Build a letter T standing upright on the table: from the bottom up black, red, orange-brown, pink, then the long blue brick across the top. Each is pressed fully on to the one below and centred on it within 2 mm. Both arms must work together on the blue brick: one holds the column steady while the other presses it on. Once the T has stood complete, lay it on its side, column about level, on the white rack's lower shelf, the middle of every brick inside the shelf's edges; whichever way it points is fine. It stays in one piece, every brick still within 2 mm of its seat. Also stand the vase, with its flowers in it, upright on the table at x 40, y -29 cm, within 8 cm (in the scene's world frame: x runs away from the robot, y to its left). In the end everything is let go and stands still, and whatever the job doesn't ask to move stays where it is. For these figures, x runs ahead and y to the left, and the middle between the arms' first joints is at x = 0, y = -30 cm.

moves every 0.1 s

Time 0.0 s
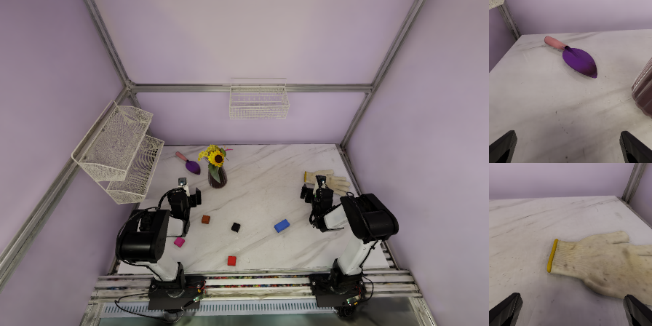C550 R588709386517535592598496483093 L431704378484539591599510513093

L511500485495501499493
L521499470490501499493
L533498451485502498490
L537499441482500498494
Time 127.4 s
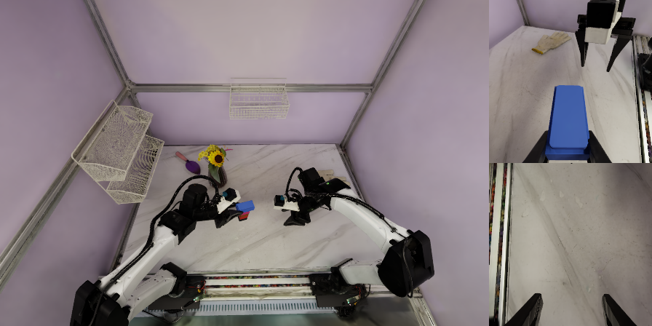C550 R539687334446584496501505600056 L495668336583545533536502407031

L435498512483460528490
L433501514485460529490
L431499514488461529490
L431497517490461529490
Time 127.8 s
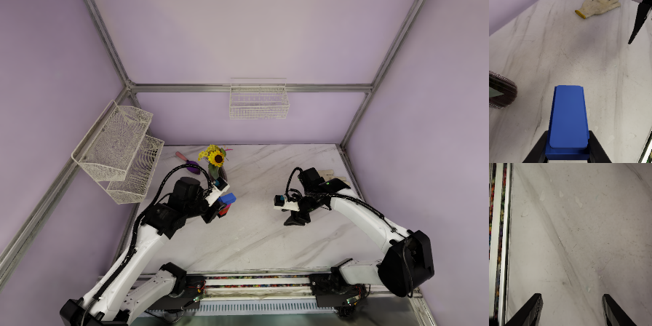C550 R539687334446584497501505600056 L478663340554567551565506424031

L430498520492462529490
L430499523493462530490
L430497524494463531490
L430494526496464531490
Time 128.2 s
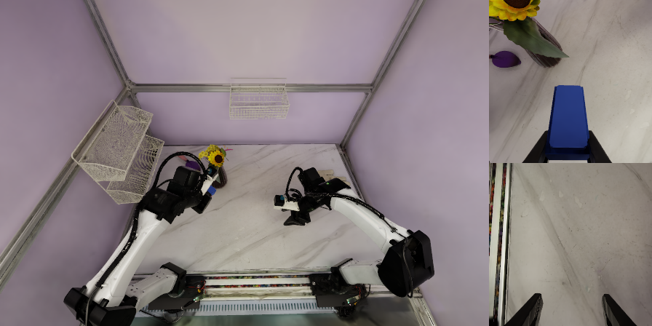C550 R539687334446584497501505600056 L462662347516581557582521447031

L429492528497465532490
L428491530498465533490
L428489532498466533490
L426487534498467534490
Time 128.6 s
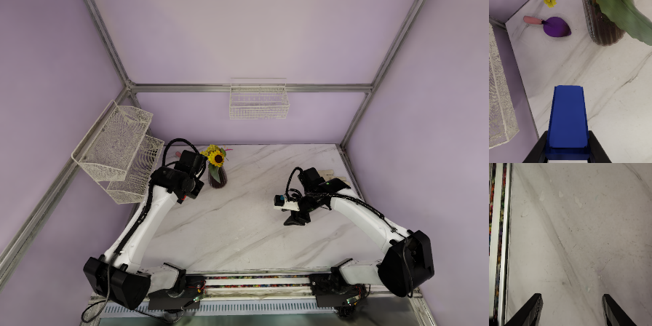C550 R539687334446584497501505600056 L444661358475582551585544471031

L425484536499468535490
L428482535499471534490
L432481533499474532490
L441480525500479528490
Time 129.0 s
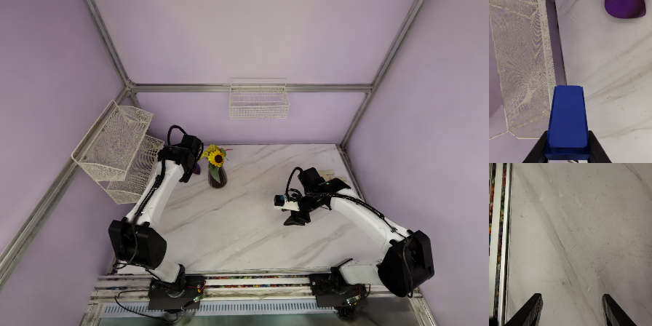C550 R539687334446584497501505600056 L426659371442572537575566489031

L449480518500482525490
L449490512500488519490
L445499512500492514490
L447506511500495510490
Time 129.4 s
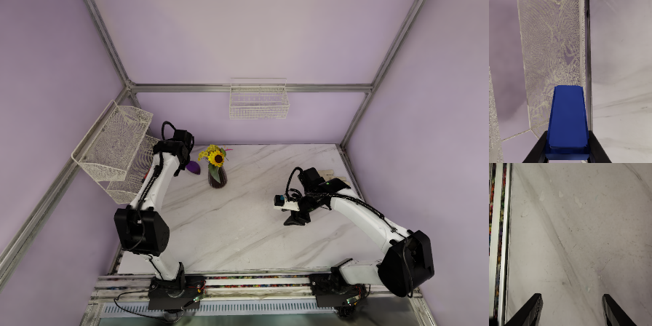C550 R539687334446584497501505600056 L411660376429565529567574496031

L454507512500497508490
L469502513502500507490
L478501512502500506490
L487500509501500504490
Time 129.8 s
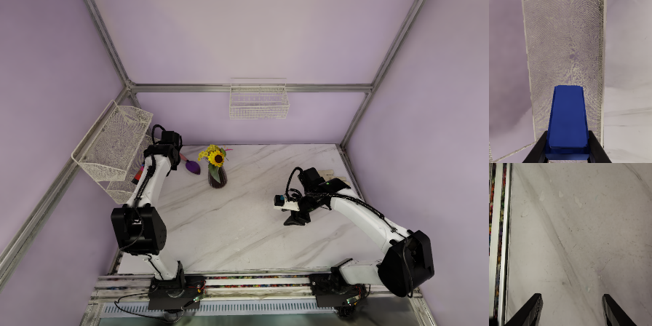C550 R539687334446584497501505600056 L402662378427562528564577497031

L492498506501500504490
L494499503501499503490
L494500502500498503490
L494500501500498503490
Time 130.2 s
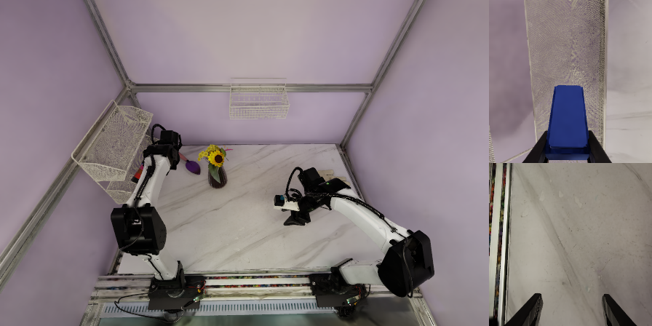C550 R539687334446584497501505600056 L401662379427562530564577497031

L494500500500498503490
L494500500500498503490
L495501499499498503490
L496501499499498502490
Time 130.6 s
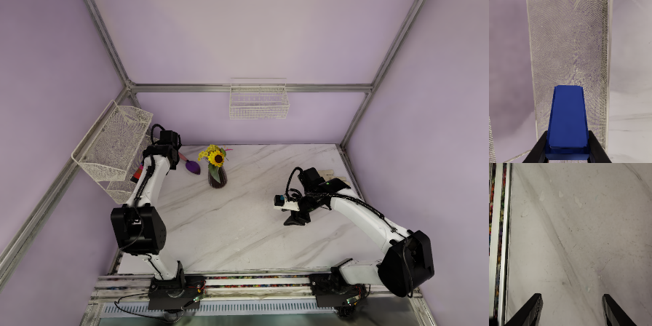C550 R539687334446584497501505600056 L400661379426561530563578498031

L497501499
hold
hold
hold
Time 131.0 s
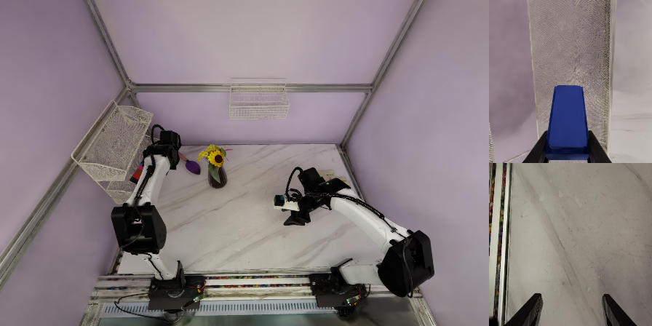C550 R539687334446584497501505600056 L400662379425560528562578498031

hold
hold
L492508502497496499490
L484515504494492498490
L477521506491489498490
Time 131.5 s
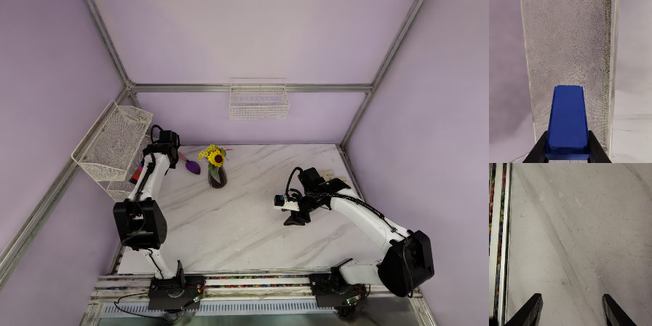C550 R539687334446584497501505600056 L396665381425562522563578497031

L476521505491487497490
L479517501491488497490
L482513498492488496490
L485512495492489495490
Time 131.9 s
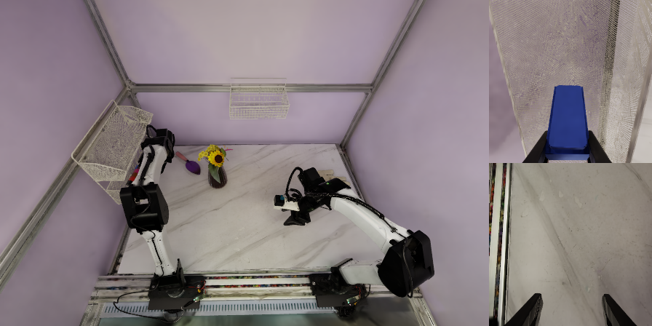C550 R539687334446584497501505600056 L389673384424565507565576498031

L487511494491490495490
L490512493492491493490
L493512492492493492490
L496512492493494491490
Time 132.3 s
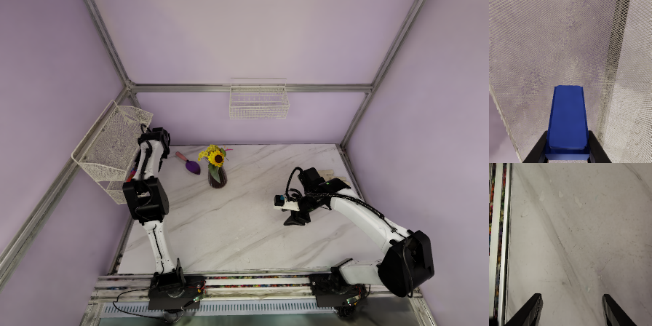C550 R539687334446584497501505600056 L383676384426568496568574499031

L498511492494496490490
L500511493495497489490
L500511493496497489490
L502508495497498491490
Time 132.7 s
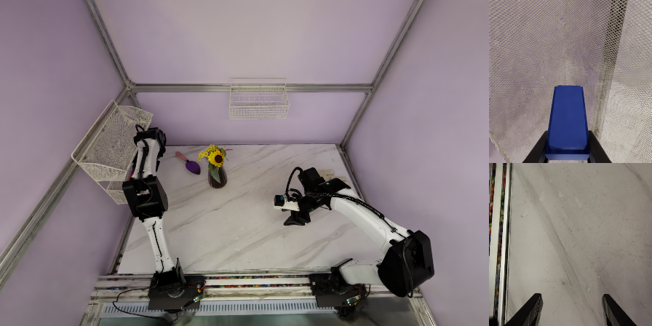C550 R539687334446584497501505600056 L381679383431572491572569499031

L504506496497499493490
L507504496498500494490
L507502497499500495490
L506501497499500496490
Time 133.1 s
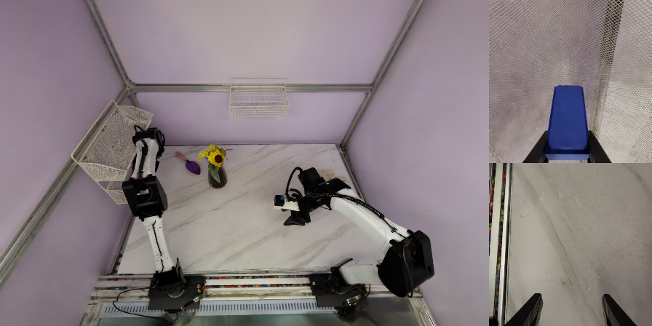C550 R539687334446584497501505600056 L381680382433574489574567499031

L506501497499500496490
L505500498
L503500499
L502501500
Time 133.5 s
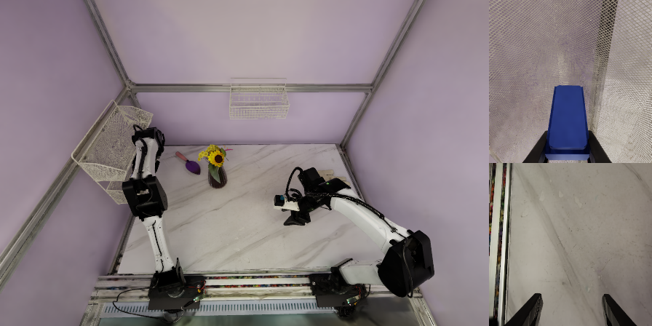C550 R539687334446584497501505600056 L382679382436576489576565499031

hold
hold
hold
hold
hold
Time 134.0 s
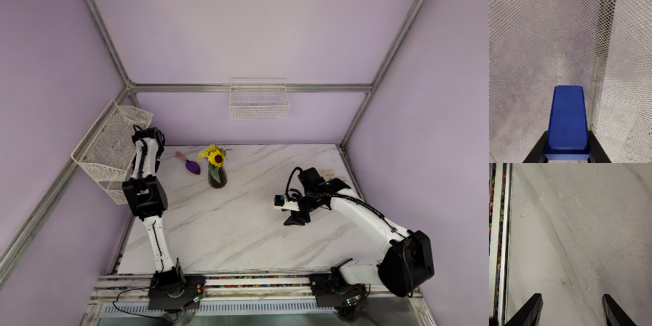C550 R539687334446584497501505600056 L382680382436576488577564499031

L500500500500500501514
hold
L500500500500500501496
L499500500500500501488
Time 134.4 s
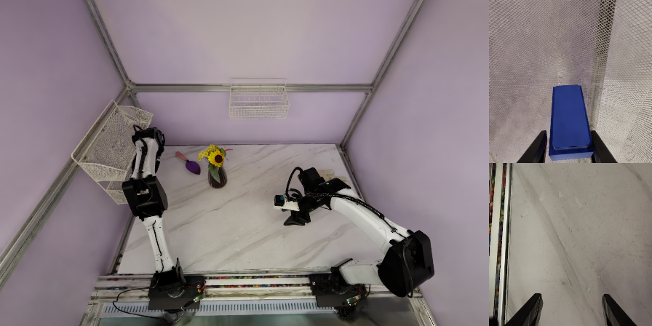C550 R539687334446584497501505600056 L382680382436576489577564499035

L499500500500500501494
hold
hold
hold
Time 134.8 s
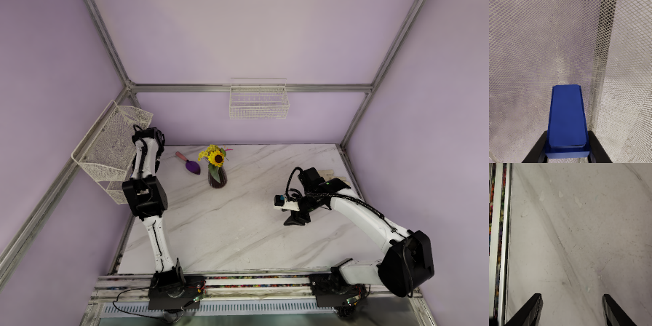C550 R539687334446584497501505600056 L382680382436576489576564499032

L499500499499500501504
hold
hold
hold
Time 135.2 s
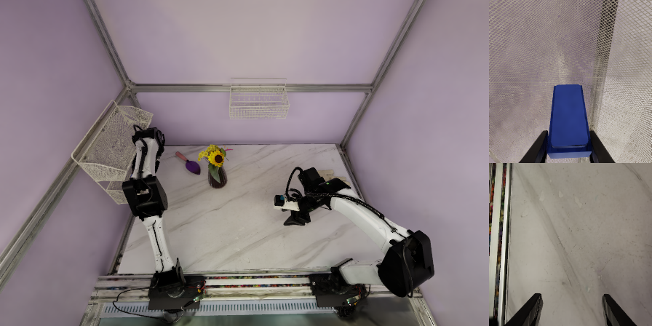C550 R539687334446584497501505600056 L382680382435575489576565499035

hold
hold
L501501499500500499506
L501501499500500499506
L501500500
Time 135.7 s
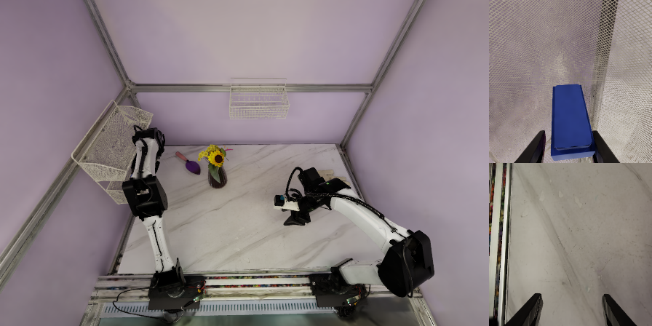C550 R539687334446584497501505600056 L382680382435575488576565499041

hold
hold
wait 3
L504495501502501503500
L507491501503502506500
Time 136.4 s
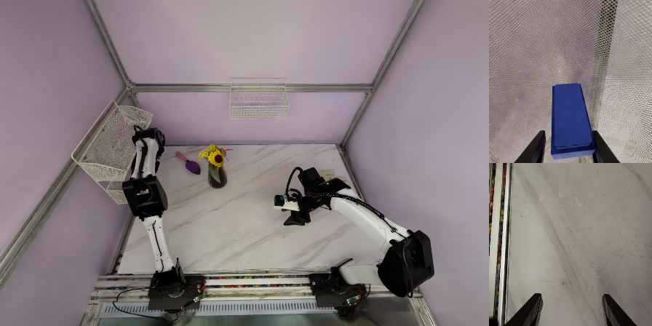C550 R539687334446584497501505600056 L382681381435575488576565498041

L510486501505504510500
L513476500508506512500
L519470500511510511500
L522467501514513510500
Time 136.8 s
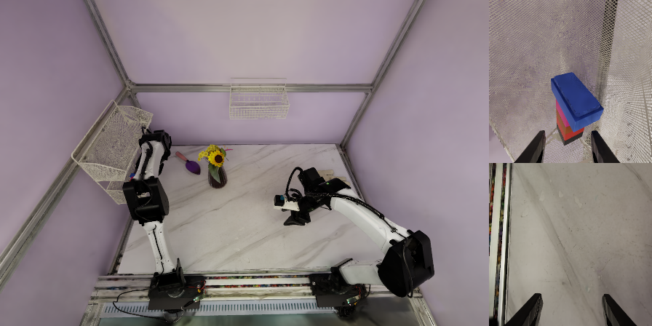C550 R539687334446584497501505600056 L387677380428569495569572496041

L525464501516515508500
L526460501517515508500
L528457501518515507500
L529457500518516507500
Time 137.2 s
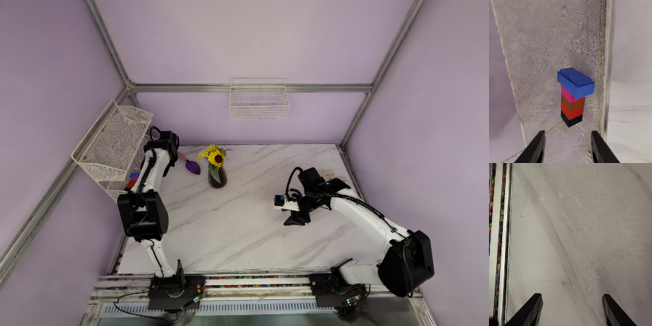C550 R539687334446584497501505600056 L397669379426565516566575495041

L530474493518516500510
L529489486518515494510
L529504477520518486515
L530512472523521480510
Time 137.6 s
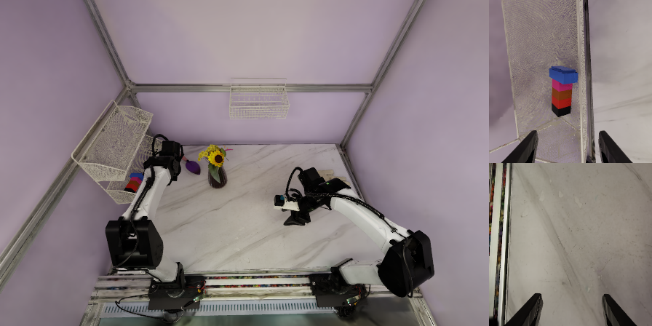C550 R539687334446584497501505600056 L407669369435567535570571494057

L534513475525523476514
L537510482527524475509
L544508500528526475512
L550510510527527475508
